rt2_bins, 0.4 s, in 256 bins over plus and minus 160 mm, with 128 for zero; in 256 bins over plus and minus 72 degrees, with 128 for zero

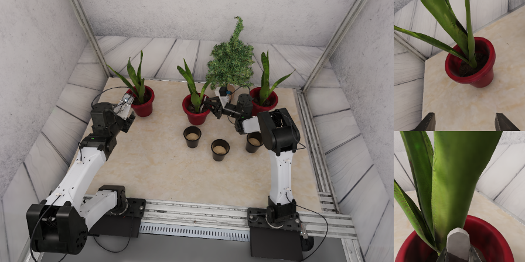R 467 -12 152, 35 94 -1, 94 -35 -2, 18. L 327 315 227, 91 3 -42, -18 -87 -46, 55. Camera -174 -5 881, 55 3 -84, 7 -100 1

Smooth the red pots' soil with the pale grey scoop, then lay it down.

0 110 135 129 128 127 128 244 128 128 128 128 128 128 110
